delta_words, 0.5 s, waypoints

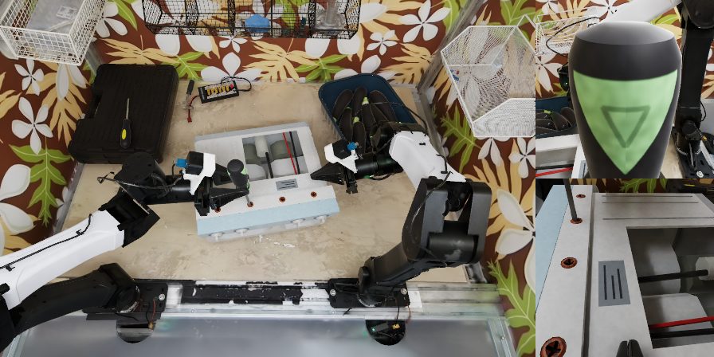R 126 653 361, -93 37 -4, -5 -2 100, 0. L -43 546 282, 100 -2 6, 6 3 -100, 29. Camera 834, 1 88 48, 100 -1 0

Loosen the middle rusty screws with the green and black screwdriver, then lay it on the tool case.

R right 4 down 17 near 7 tipnear 1 ccw 1 tipright 4 L right 3 down 7 away 1 tipnear 2 ccw 31 tipleft 2 close 29
